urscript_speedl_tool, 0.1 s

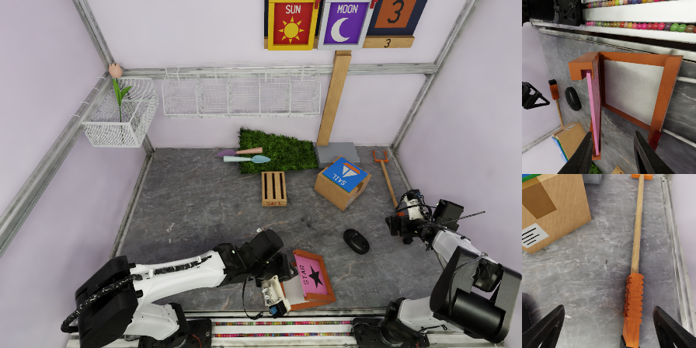R 483 795 449, -5 71 70, 100 -2 9, 90. L 77 768 252, 65 75 9, -75 66 -10, 41. Camera 877, 0 77 63, 100 0 0

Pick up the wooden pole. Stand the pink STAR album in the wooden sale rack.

speedl(in_tool([-0.001, 0.056, 0.028, -0.10, 0.12, 0.14]), a=5) # right
rq_move(1) # right
speedl(in_tool([0.000, 0.000, 0.000, 0.00, 0.00, 0.00]), a=5) # left
rq_move(137) # left
